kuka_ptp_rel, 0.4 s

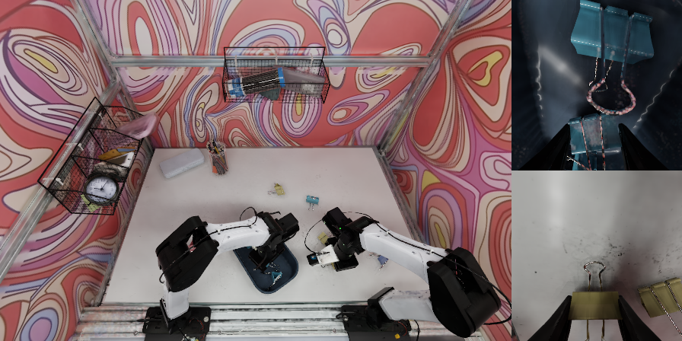R joints 28 77 38 -50 0 -75, 173 -215 28, 2 1 -100, 98 22 2, 49. L joints -57 106 69 -52 0 -100, 175 26 30, -1 -1 -100, 69 -73 1, 54. Camera -124 63 884, 64 0 -77, -1 -100 0

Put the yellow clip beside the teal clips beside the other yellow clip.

R: PTP_REL {A1 0.10, A2 0.01, A3 0.11, A4 -0.09, A5 0.00, A6 0.11}
R: GRIP(33.9)
L: PTP_REL {A1 -0.01, A2 -0.13, A3 -0.19, A4 -0.05, A5 -0.02, A6 0.02}
L: GRIP(33.4)
